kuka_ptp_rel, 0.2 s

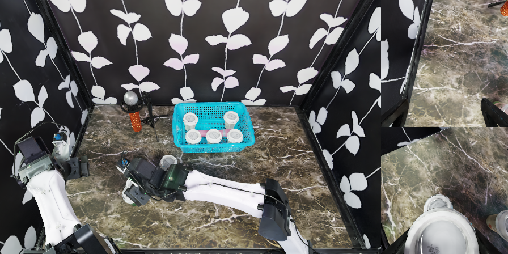R joints 73 124 115 -41 10 10, 206 231 170, 37 54 -75, 84 -54 2, 70. L joints 39 69 62 -52 16 24, 258 455 190, 56 10 -82, 18 -98 0, 93. Camera -124 67 879, 64 -2 -77, 0 -100 2

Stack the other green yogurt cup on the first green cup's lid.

R: PTP_REL {A1 0.01, A2 0.18, A3 0.39, A4 -0.43, A5 0.07, A6 -0.02}
R: GRIP(65.3)
L: GRIP(93.7)
